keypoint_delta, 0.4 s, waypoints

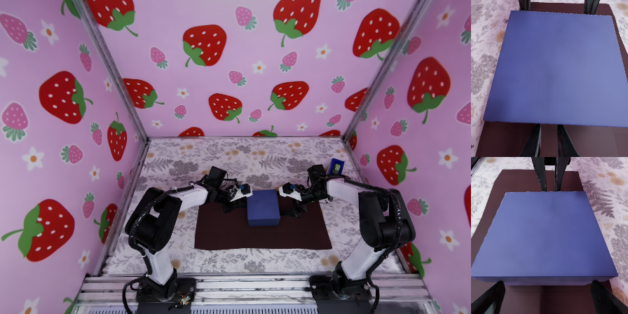R 188 802 413, -81 58 1, 0 -2 100, 88. L 30 814 417, 78 63 4, 5 0 -100, 16. Camera 882, 0 77 64, 100 0 0

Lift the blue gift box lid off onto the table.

R496517497501494486499505495 L498508495508489495510490487
